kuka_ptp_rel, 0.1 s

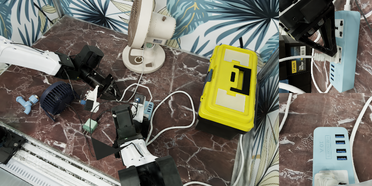R joints 41 75 19 11 26 20, 277 -165 59, 77 8 -63, 13 -99 4, 12. L joints -37 111 64 2 48 119, 294 -72 107, -7 -88 -47, -9 47 -88, 15. Camera -47 -305 750, 51 23 -83, 41 -91 0

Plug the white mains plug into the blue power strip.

R: PTP_REL {A1 -0.09, A2 0.18, A3 -0.11, A4 0.16, A5 -0.12, A6 -0.02}
R: GRIP(0.0)
L: GRIP(16.0)
